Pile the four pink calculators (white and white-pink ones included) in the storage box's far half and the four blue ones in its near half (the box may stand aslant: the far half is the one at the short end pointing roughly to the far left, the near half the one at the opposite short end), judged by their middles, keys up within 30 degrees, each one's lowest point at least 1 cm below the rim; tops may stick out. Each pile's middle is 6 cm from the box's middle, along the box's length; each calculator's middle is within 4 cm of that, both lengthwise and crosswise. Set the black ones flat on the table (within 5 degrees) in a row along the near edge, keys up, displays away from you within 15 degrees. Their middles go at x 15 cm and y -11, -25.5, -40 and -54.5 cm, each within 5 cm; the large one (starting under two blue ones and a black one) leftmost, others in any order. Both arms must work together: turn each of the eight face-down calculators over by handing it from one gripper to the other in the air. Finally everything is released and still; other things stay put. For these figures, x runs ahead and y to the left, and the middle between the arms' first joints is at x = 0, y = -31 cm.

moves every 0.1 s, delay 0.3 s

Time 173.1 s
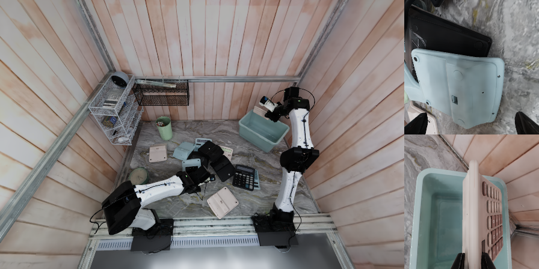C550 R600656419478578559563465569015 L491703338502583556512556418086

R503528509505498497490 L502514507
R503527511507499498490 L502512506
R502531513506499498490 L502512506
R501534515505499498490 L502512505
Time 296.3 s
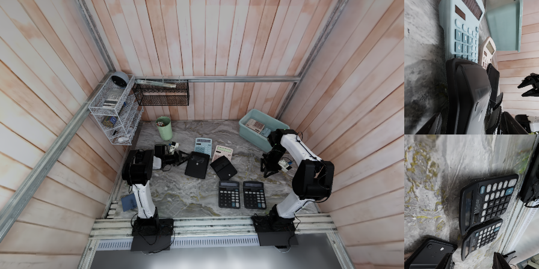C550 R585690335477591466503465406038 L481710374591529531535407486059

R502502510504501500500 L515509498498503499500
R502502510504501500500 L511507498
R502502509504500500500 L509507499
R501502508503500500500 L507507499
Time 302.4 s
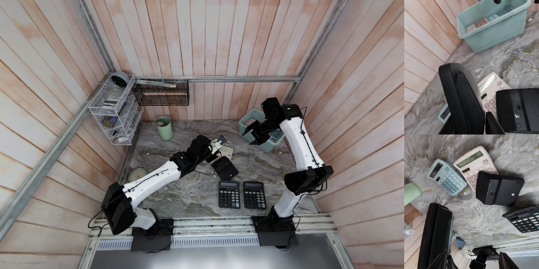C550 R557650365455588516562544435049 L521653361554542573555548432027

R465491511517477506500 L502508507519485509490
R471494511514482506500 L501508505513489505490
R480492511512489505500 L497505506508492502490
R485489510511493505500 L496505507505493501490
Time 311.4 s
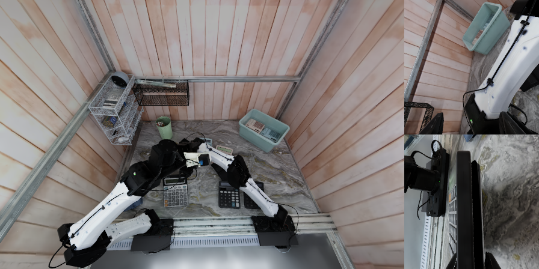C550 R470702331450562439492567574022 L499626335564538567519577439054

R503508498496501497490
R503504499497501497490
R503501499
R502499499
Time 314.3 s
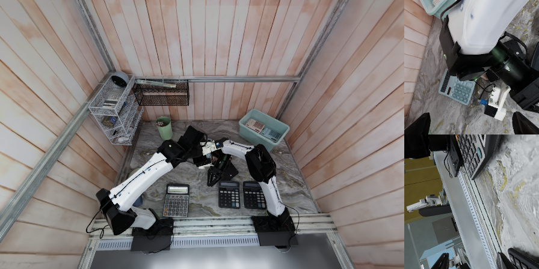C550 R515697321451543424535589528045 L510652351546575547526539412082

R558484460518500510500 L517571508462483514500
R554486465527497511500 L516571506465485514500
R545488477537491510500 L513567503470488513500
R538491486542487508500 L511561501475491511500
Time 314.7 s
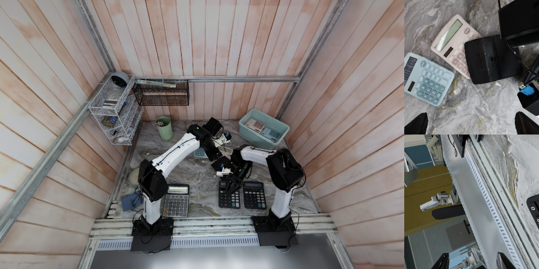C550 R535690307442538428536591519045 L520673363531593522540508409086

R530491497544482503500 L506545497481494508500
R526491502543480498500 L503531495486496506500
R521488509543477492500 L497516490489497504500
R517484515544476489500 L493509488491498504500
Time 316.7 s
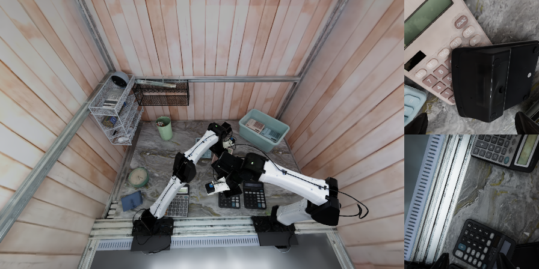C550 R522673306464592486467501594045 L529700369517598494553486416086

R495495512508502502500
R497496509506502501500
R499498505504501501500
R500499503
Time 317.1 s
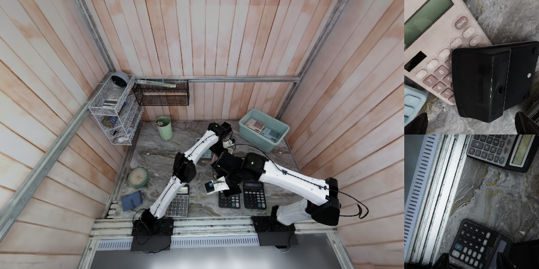C550 R522672307463592490468498595045 L529700369517598494553486416086

hold
hold
R501499498
R501500498
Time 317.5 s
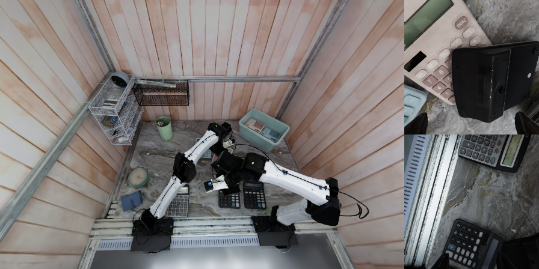C550 R521672309462592494469493595045 L529700369517598494553486416086

R501500498
R501500498
R501500498
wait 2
R501501499
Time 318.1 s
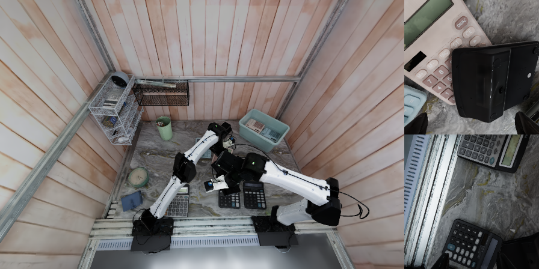C550 R521671309462592495469492595045 L529700369517598494553486416086

R501501499 L506505502501498497500
L513509505503497494500
R501501499 L513514499502497494500
L516503498504497492500
L516490497505498491500
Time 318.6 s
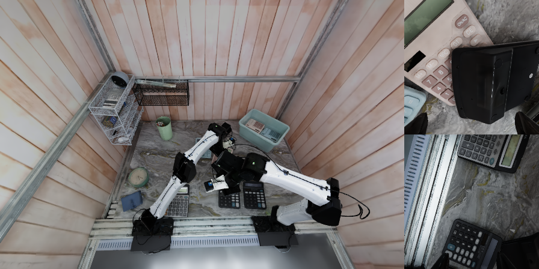C550 R521671309462592495469492595045 L529703369516599493554485417086

L514491499505499493500
L514494499504500494500
L515497499504501495500
L514500498504501496500
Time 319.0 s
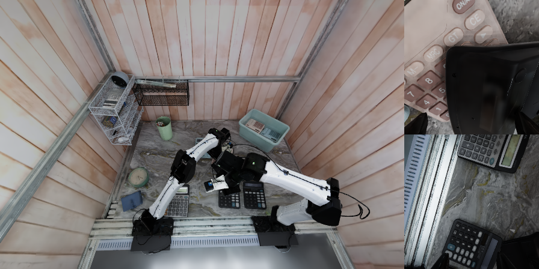C550 R521671309462592495469492595045 L528711367515598490557483420086

L513502498504501497500
L511504498504501497500
L510506499504501498500
L508506499503501499500
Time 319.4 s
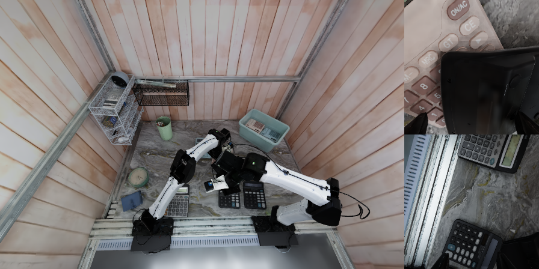C550 R521671309462592495469493595045 L530712367518598490557481420086

L508507499503501500500
L508507498503501500500
L507507498
L504506498
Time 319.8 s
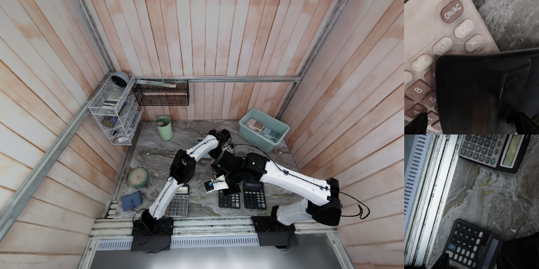C550 R521671309462592494469493595045 L531712366520598490556481420086

L503505499
L503504499
L502503499
L502503499
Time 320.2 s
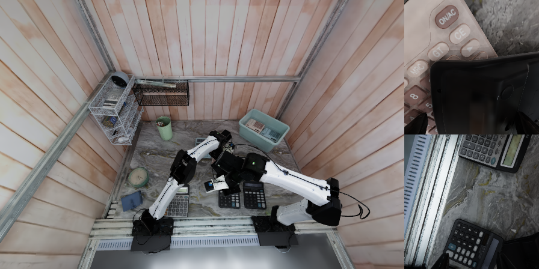C550 R521671309462592494469493595045 L532713366520598491556482419086

L502503499
L502503500
L501502500
L502502500
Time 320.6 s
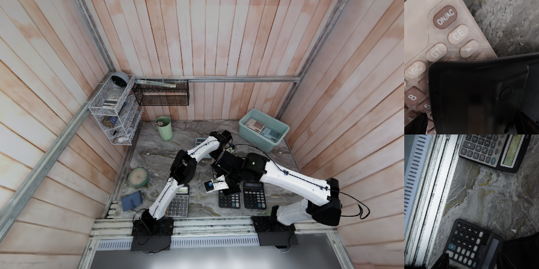C550 R521671309462592494469493595045 L532713366519598493556483419086

L502502500
L501502500
L501502500
L501502500
L501502500
L501502500
L501502500
R507501501503498495500 L501502500500500500469
R515501501507496490500 L501502501500500500469
R519498502511493486505 L499502501500500501476
R518494503515491485505 L499502501500500501476
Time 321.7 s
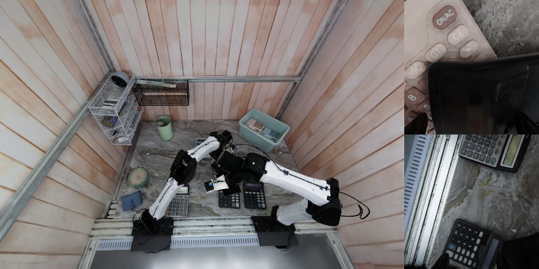C550 R521672309462592494469493595045 L532713366520598493556483419083

R512490507518490484500 L498500501500500501476
R509491510519490483500 L496499501500501501490
R505493514521490483500 L491497504
R503493518522491483500 L486495506500502501490
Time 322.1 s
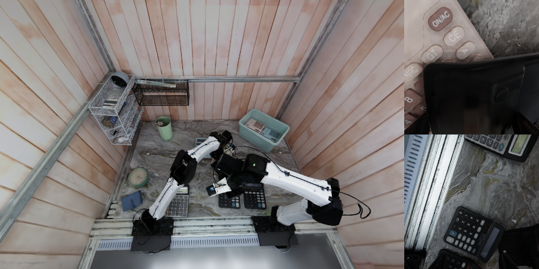C550 R526671308472596499462490592049 L533713365520598492556482419080

R498493521524492484500 L478491506498502502490
R493493524525492485500 L470486505497501503490
R488494526526493486500 L469473503495496503490
R485494528526493487500 L471460501493491502490
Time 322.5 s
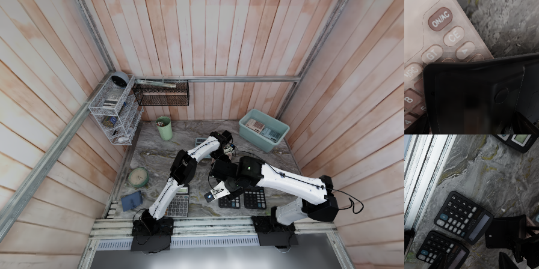C550 R526669309485598513450481584049 L532713366520598492555482418080

R481494530527494488500 L481449498490482498490
R478494530528494489500 L494442496488474492490
R476494530529494490500 L497449488481466490490
R474494530530494492500 L495455482475460489490
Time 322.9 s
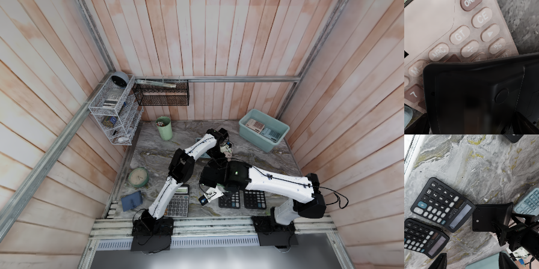C550 R521669314495594533441471575049 L526710369518598491559482421080

R473493531531495494500 L492455480471457489490
R471492531531495495500 L491452480470455488490
R473492531531496495500 L492444479470454488490
R474493530531496495500 L494438479471455488490
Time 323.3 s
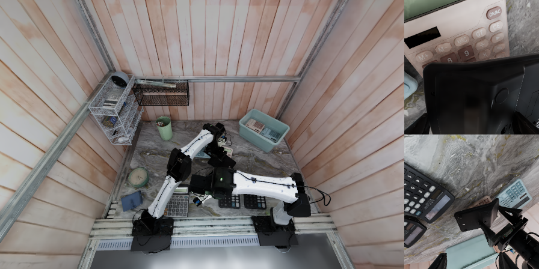C550 R515671320502585553433462563049 L525704369526595485578470446080

R479492529532496495500 L498435483471455488490
R483493527532496494500 L498437483469456488490
R489494526533498493500 L497441484467457489490
R491492525533499493500 L496443483465458489490
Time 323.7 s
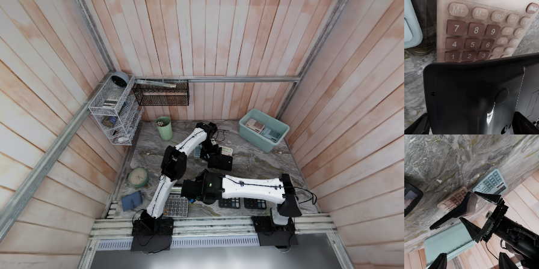C550 R508671327502570572429451550049 L520701364538589473591460495080

R497490523533500492500 L496442484465460490490
R502488522532501492500 L496441484465462490490
R510488520530503491500 L495443486469468490490
R517486518528504492500 L494447487473473490490
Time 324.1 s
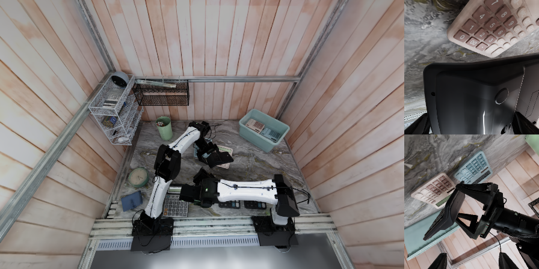C550 R506672333504550587424445534049 L517695360553578467582464544080

R518484515523505494500 L495452489482481491490
R518482512519505496500 L496457491488487491490
R511479509515504499500 L499459492494492491490
R508481505512503500500 L500460493497495491490
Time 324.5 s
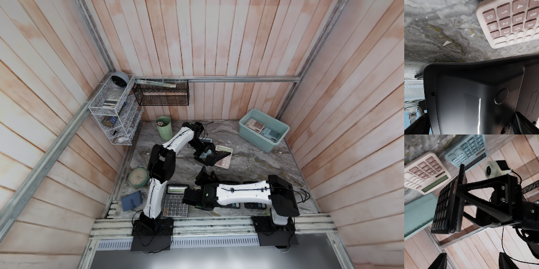C550 R510676337507530595417449522049 L515690358564568465563480576080

R505482504510502500500 L500460493498496491490
R503483503508502501500 L500460493499497491490
R504484503508503501500 L500460493499498492490
R503483503507503501500 L499461493500498492490
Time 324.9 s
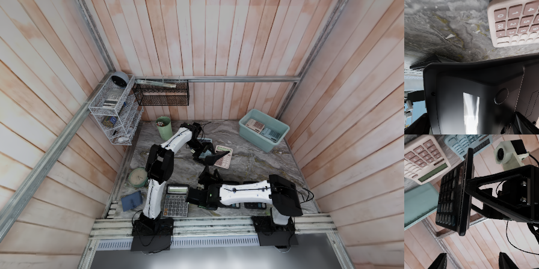C550 R513675339509522597416450519049 L514689357567566465557486581080

R503483503507503500500 L499464493500498492490
R502485502506502501500 L500471495500499494490
R501487502505502501500 L501483496499500496490
R501491501503501501500 L502496498
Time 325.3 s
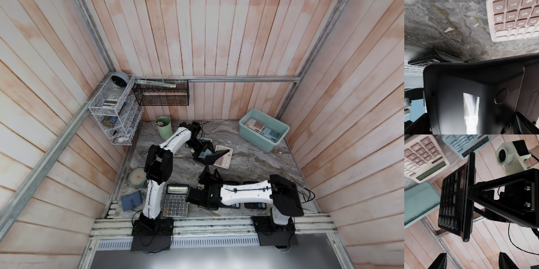C550 R513674339509520598416449518049 L514685357569563466555484582080

R500494501 L501503500
R500498500 L501505501
L501505502
L501505502
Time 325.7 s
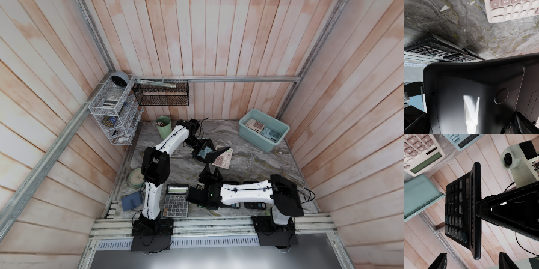C550 R514671340511515598416448517049 L514678355573560466553481582080

L501505502
L501505502
L501505501
L500505501
L500505501
L500503501
L500502501
hold
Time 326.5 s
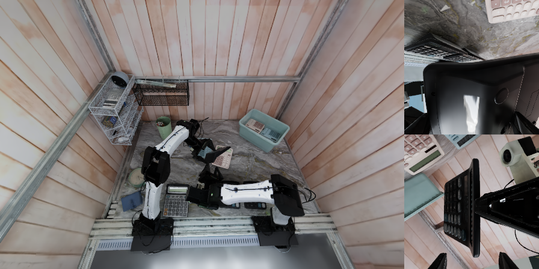C550 R514671340511515598416448517049 L514679355573560466553482583080

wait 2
R494500505500499502500
R489499511499498503500
R492500520499499503500
R498505527
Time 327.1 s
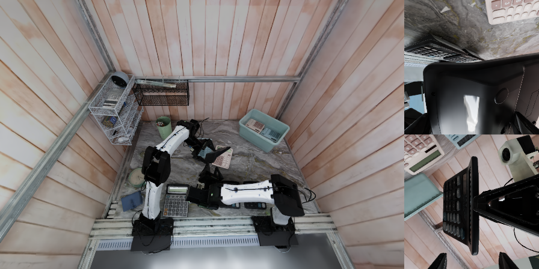C550 R514671340511515598416448517049 L514679355573560466554482582080

R503509526498501500500
R505510523498501500500
R502508514
R501510507
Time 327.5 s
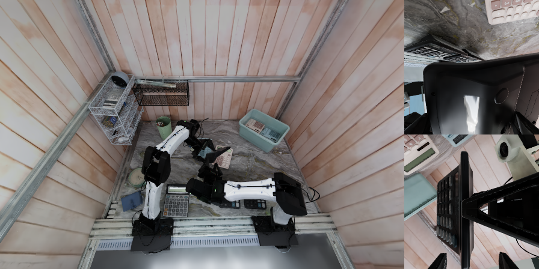C550 R514669347513515598417447519049 L514679355573560466554482582080

R499510502
R499507500
R499507500
R500507500
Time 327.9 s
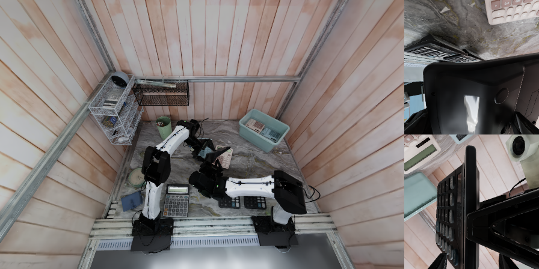C550 R515670351515516598417448521049 L514679355573560466554482582080

R500508500
R500507500
R499504500
R499501500
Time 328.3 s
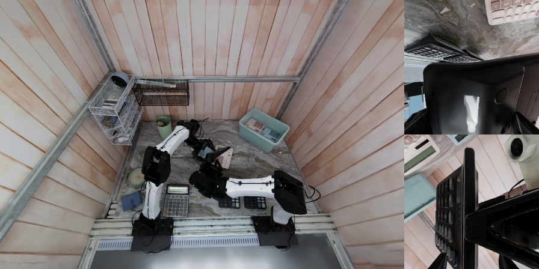C550 R515671351514516598417448520049 L514679355572560466554482582080

hold
hold
hold
R501501500500501500460
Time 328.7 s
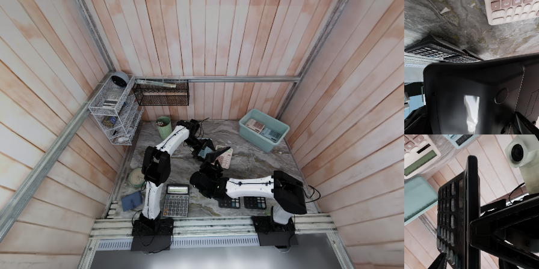C550 R515672351513517598418447520049 L514679355572560466554482582080

R501501500500501500460
R501501500499501500469
R499500500500501500486
R499499500500501500486
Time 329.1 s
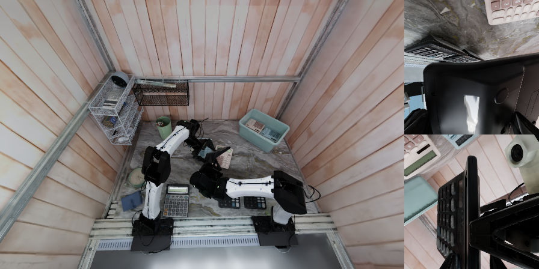C550 R515672352513517598418447520023 L514679356572560466554482582080

R499499500500500499486
hold
hold
hold
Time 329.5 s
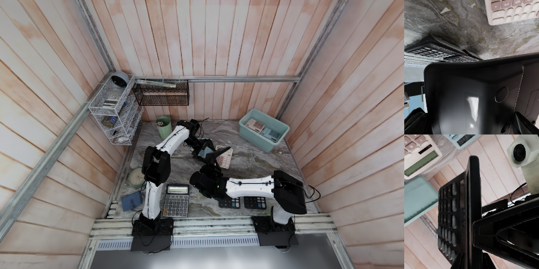C550 R515672351513517598418447521015 L514679355572560466554482582080

hold
L500500499500500500514
L500500499500500500509
L497499497499501501507
L495497494498501501500
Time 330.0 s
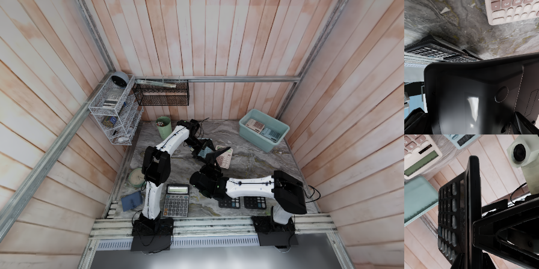C550 R515672351513517598418447521015 L514679355572560466554482582080

R500500502498499497490 L486493498500503502500
R501502502495498493490 L478490503502503502500
R510501509487497485490 L465493523511502503500
R519500516480496479490 L456502538517501505500
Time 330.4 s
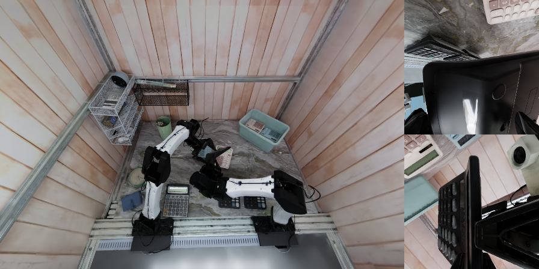C550 R515672352513517598417448521015 L514679355572560466555480581086

R537495524471497476490 L449515547519499507500
R550490525464497476490 L446522549519498509500
R560486516458499483490 L453525538514497509500
R563487505453500489490 L461522531510496508500
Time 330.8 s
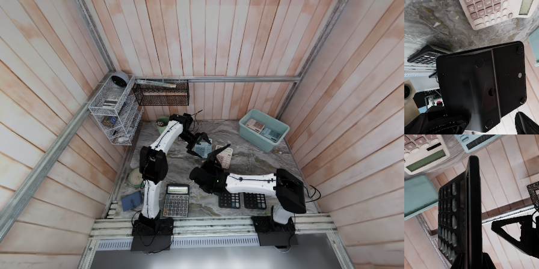C550 R517672356515527595411462525015 L505673365573564476555467577086

R559495486450502496490 L475517518505497506500
R554503471448505502490 L485515510502498504500
R537509461449508510490 L492513504499499503500
R522514458451512516490 L494513502498499503500
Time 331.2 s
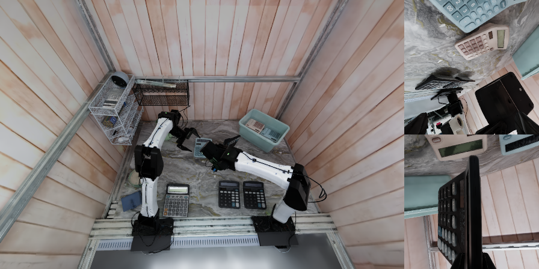C550 R533665367523557579409484538015 L490677376570570489553458574086

R496516465458515525490 L495513500497499503500
R478514472464517532490 L495513500497499503500
R460510480469520537490 L495513500497499503500
R450506487471522541490 L495513500497499503500
